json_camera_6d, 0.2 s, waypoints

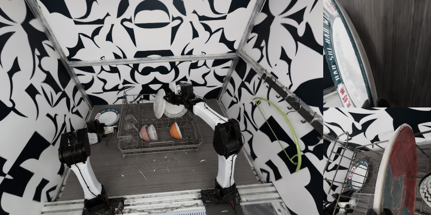R 26 -64 891, -72 -14 67, 64 24 73, 4. L -428 145 1022, -6 -19 98, 5 98 19, 4. Camera 862, -1 -69 -73
{"right": {"position": [0.026, -0.064, 0.891], "rotation": [0.264, -0.961, 0.087, 0.636, 0.241, 0.733], "gripper": 0.004}, "left": {"position": [-0.428, 0.145, 1.022], "rotation": [0.997, -0.063, 0.046, 0.053, 0.980, 0.194], "gripper": 0.004}}

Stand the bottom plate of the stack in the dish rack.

{"right": {"position": [0.026, -0.058, 0.884], "rotation": [0.246, -0.968, 0.045, 0.625, 0.195, 0.756], "gripper": 0.000}, "left": {"position": [-0.428, 0.145, 1.022], "rotation": [0.997, -0.063, 0.046, 0.053, 0.979, 0.196], "gripper": 0.000}}
